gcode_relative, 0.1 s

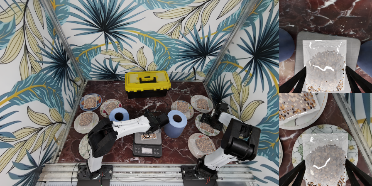R 302 -459 24, 27 -17 -95, -50 -87 1, 93. L 237 -11 77, 34 3 -94, 12 -99 2, 93. Camera -97 54 880, 62 -1 -78, 0 -100 1

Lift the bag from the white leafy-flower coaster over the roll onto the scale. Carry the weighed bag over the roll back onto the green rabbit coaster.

T1 G91 G1 X-0.6 Y-0.3 Z0.4 A0.0 B0.0 C0.0 S93.8
T2 G91 G1 X0.0 Y0.0 Z0.0 A0.0 B0.0 C0.0 S93.8
